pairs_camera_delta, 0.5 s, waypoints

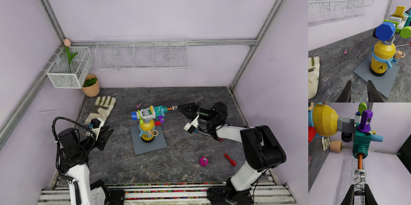R 131 29 777, -97 -24 8, 5 -49 -87, 18. L -215 132 731, 56 -41 72, 81 46 -36, 23. Camera 878, 0 -63 -77

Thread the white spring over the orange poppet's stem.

R: position x=-15 y=+3 z=-3 rotation rx=+0.0 ry=+0.3 rz=+0.4 grip=-18 | L: grip=-1
